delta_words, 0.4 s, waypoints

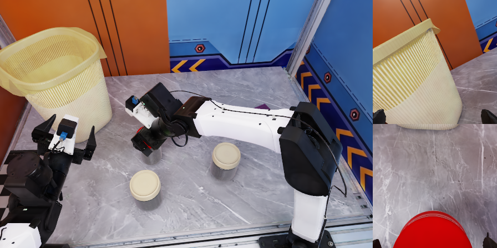R -114 582 425, -53 78 35, 54 0 84, 93. L -292 489 388, 4 -2 100, 89 45 -3, 93. Camera 714, 1 78 63, 100 -1 0

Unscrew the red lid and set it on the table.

R down 2 away 1 tipaway 0 L right 0 ccw 1
